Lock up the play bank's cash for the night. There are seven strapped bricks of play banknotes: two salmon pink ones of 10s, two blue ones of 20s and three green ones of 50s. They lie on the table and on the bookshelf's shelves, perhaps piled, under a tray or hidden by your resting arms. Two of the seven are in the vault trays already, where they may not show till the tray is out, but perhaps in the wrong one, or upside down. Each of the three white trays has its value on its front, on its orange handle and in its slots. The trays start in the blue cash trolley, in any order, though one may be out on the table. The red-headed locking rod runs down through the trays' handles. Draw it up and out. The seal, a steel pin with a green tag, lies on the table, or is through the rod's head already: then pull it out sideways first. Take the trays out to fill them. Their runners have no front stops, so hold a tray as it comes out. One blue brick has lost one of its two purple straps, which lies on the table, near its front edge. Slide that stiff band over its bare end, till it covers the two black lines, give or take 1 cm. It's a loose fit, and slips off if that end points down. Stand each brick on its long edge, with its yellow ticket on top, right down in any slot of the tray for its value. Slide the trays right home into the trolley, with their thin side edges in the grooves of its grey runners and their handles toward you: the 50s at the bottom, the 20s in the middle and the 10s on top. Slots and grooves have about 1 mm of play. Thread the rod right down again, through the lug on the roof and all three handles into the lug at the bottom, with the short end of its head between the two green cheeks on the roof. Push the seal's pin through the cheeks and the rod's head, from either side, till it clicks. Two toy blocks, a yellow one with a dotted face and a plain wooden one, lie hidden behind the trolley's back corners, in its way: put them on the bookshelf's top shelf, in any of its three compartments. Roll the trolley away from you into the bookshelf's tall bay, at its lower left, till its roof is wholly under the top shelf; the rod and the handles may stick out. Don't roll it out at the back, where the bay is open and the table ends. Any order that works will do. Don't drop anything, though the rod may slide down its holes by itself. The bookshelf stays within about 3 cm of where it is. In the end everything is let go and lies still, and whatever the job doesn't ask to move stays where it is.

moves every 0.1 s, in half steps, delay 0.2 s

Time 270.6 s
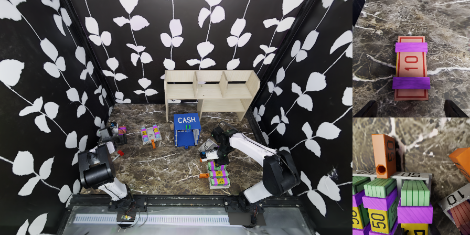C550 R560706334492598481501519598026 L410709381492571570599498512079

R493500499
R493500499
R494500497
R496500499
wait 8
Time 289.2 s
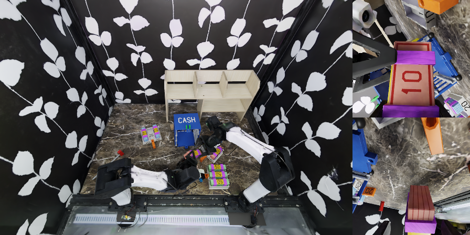C550 R539693345442581490532511406061 L523690338529533590448584486051

R499522489490500499500
R500514492494500500500
R498504496
hold
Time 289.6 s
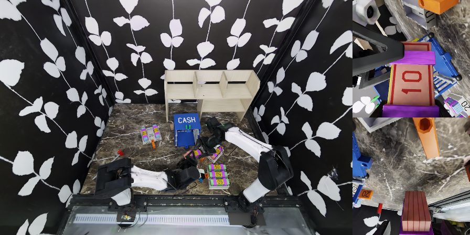C550 R539696344443581487532508406061 L523690338529533590448584486051

R499498499500500500460
R500498500500500500460
R500500500500500500474
R500498500500500500485
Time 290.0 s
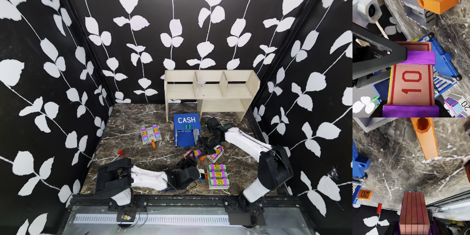C550 R538696344442580486532507406036 L523690338529533590448584486051

R500498500500500500485
R500498500500500500485
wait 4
L500500500500500500524
L500500500500502500524
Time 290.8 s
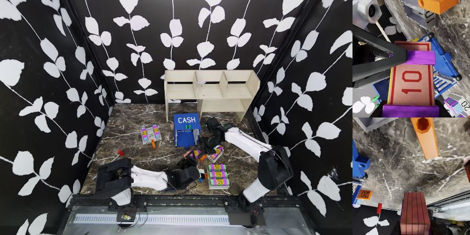C550 R538696344442580486532507406031 L523690338529533590448584486051

L500500500500502500518
hold
L499506499
L499508499
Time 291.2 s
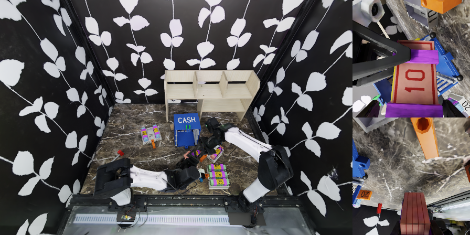C550 R538696344442580486532507406031 L524689338529532590449585486074

L499508499
L499508499
L478508483499494507500
L460510467498490511500
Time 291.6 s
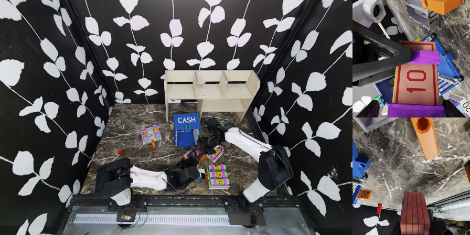C550 R538696344442580486532507406031 L524689338530532590449585487074

R526502510507488490490 L462494444499494507500
R553504521512478481490 L470480432500498503500
R556504521513478480490 L475482450
R564506536519476476490 L476496479500494503500
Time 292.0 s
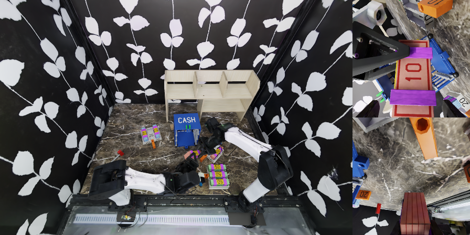C550 R539696344444581486535507407031 L523687332531533589448584487074

R566508546521474473490 L479502500502490504500
R565506556521474473490 L483500507503490503500
R567508566524474473490 L486498506501490501500
R567510569525474472490 L489498506503492500500
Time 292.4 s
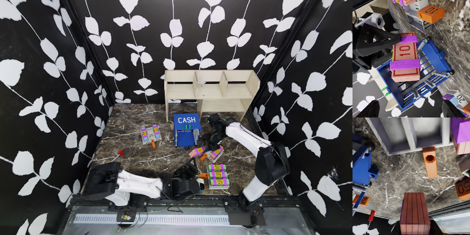C550 R547696351453587488545512411031 L521686326533534588447584488074

R564510566525476472490 L490496505503492500500
R563514568524478470490 L493496505503494500500
R558514564520480472490 L496496504
R549514553516484477490
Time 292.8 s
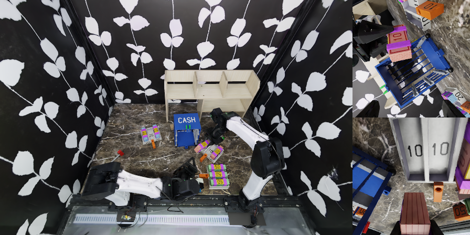C550 R554696361462592494553516417031 L520686326531533589447584487074

R542514549515488481490
R535512542513490485490
R527508538512494489490
R523514529512496492490
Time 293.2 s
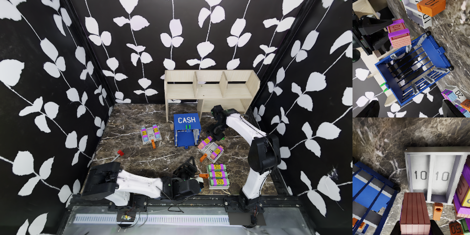C550 R559697369471596498561517423031 L520685326530532590448584487074

R519520520511498494490
R516524515508498494490
R517528508507498495490
R519526506507500495490
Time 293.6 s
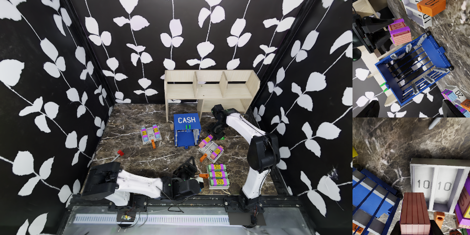C550 R561699373473596502563519425031 L520685326530532590448584487074

R519526506507500495490
R517522508507500495490
R516512509507500495490
R515506508507500495490
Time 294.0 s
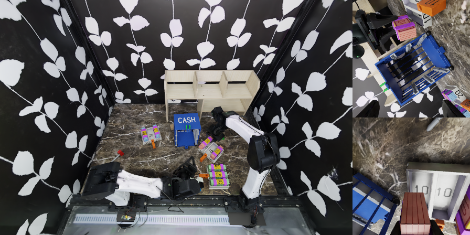C550 R561703372473596502563519425031 L520685327530532590448584487074

R516504506505500494490
R516504503505500494490
R517504502505500494490
R517504502504500496490
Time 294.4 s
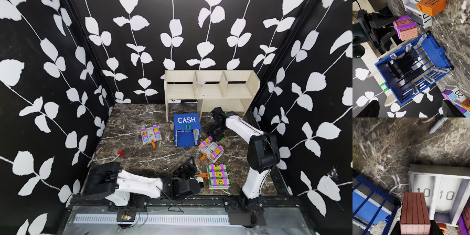C550 R561703373473596503563521425031 L520685327530532590448584487074

R514500502
R509494505
R504494504
R500492500
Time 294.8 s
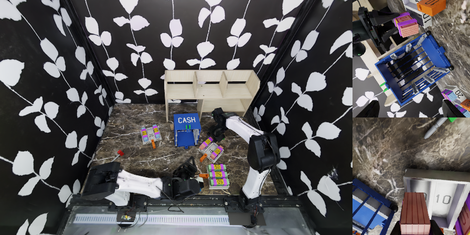C550 R563705373475597504563519425031 L520685327530532590448584487074

R500492500
R500494500
hold
hold
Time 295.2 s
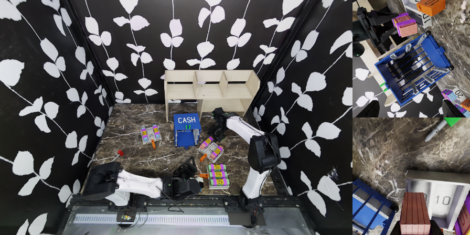C550 R563704373475597505564521426031 L520685327530532590448584487074

hold
R504506501
R507510504496502499490
R504516504
R502522504493502499490
R503526500491500498490
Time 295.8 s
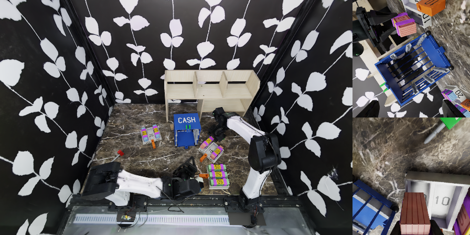C550 R564704374475597506563521425031 L520685327530533590447584487074

R504526498491502498490
R507528498491502498490
R508530500490502496490
R510532501489504498490
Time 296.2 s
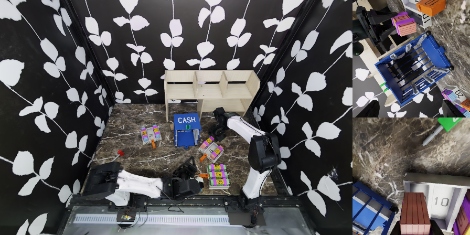C550 R564704374475597505563521425031 L520685327530533590448584487074

R510534504489504498490
R507530504491504498490
R502524504493502499490
R500520503
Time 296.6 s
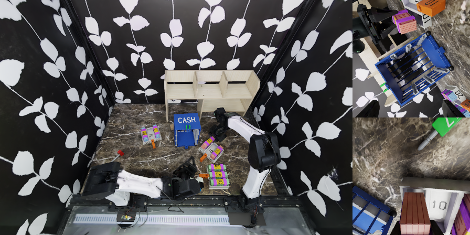C550 R566706374476597504561519423031 L520685327530533590448584487074

R499520501493500499490
R499520501493500499490
R497520503493500499490
R499516501
R500516500
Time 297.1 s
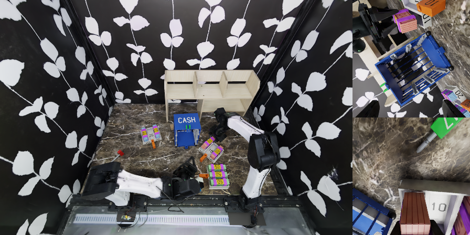C550 R566706374476597504561518423031 L520685327530533590448584487074

R500516500
R503512500
hold
R503494500
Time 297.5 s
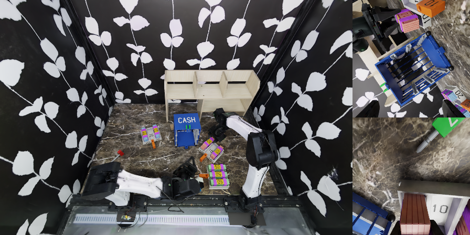C550 R566709375475597500561516423031 L520685327530533590448584487074

R501494501
R501494501
R503494500
R501494501
R501494501
R503494500
R501494501
R501494501
R503496500505500494490
R504498498508498491490
R503498494507496490490
R498500490505496491490
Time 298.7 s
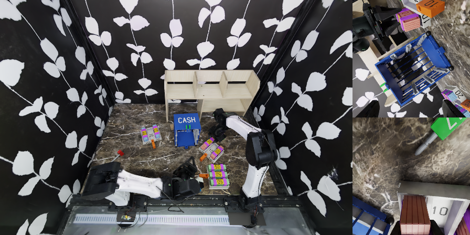C550 R567709375477597501562515423031 L520685327530533590448584487074

R496502486500496492490
R498506485495494490490
R496506486491496489490
R496508486489498488490
